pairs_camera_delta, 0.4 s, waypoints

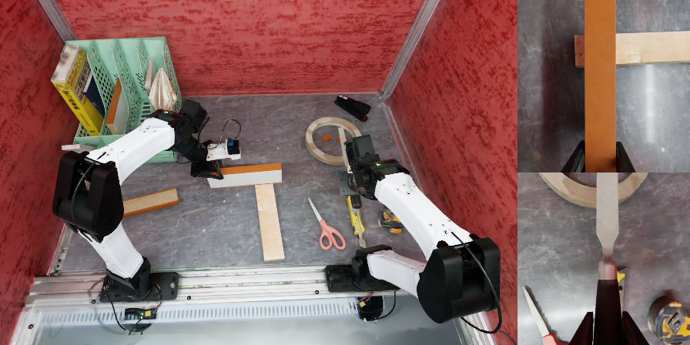R 278 36 847, 15 12 98, 99 -7 -15, 22. L -115 1 843, 48 48 73, 5 82 -58, 22. Camera 848, 1 -53 -85

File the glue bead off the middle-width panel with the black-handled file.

R: position x=+42 y=-41 z=+8 rotation rx=+5.0 ry=-3.6 rz=-2.8 grip=-22 | L: position x=-29 y=-24 z=-51 rotation rx=+2.3 ry=-1.7 rz=-5.7 grip=-22
